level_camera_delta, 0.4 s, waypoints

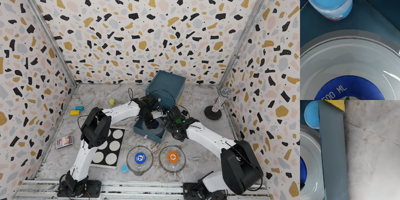R 124 778 430, -11 89 44, 82 33 -46, 93. L 25 824 501, 36 93 12, 29 1 -96, 62. Camera 866, 0 77 64, 100 0 0

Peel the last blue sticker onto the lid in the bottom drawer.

R500500500500500500501 L496507499499498502494
